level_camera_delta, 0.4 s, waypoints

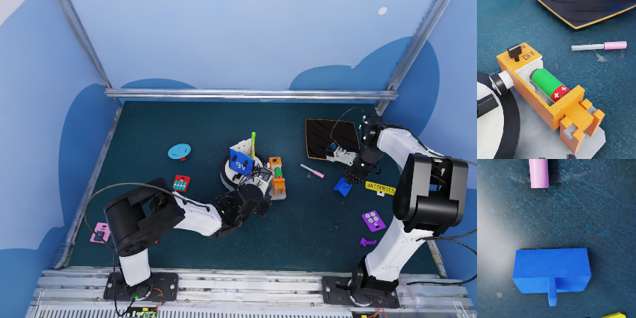R 377 779 456, -3 100 5, 62 -2 79, 26. L 88 763 409, 54 44 71, 80 0 -61, 9. Camera 847, 0 82 57, 100 0 0

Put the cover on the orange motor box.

R502500495497500499499 L500499500500499500501
